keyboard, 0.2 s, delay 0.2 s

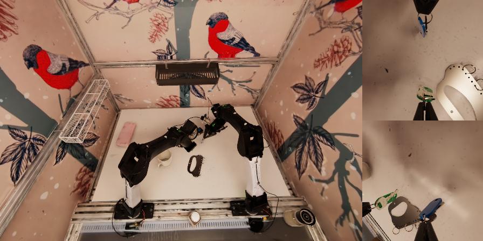R 145 811 524, -51 83 -20, 73 55 42, 2. L 49 802 455, 33 91 26, 60 2 -80, 2. Camera 899, -1 77 63, 100 2 0

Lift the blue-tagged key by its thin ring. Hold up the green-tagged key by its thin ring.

R> d1 x2 L> d1 x2
